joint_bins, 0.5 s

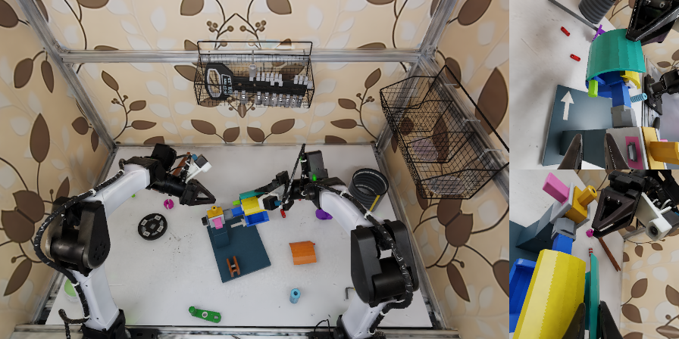R joints 13 99 68 -18 -56 -98, 368 -73 194, 17 90 -41, 63 22 74, 13. L joints -12 112 86 -50 58 31, 365 78 166, -6 -86 -51, -76 -29 59, 18. Camera -112 -78 901, 63 3 -78, 2 -100 -2

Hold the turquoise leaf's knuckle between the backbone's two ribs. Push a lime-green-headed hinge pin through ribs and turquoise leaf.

128 128 129 128 126 128 33 128 128 128 128 128 128 48
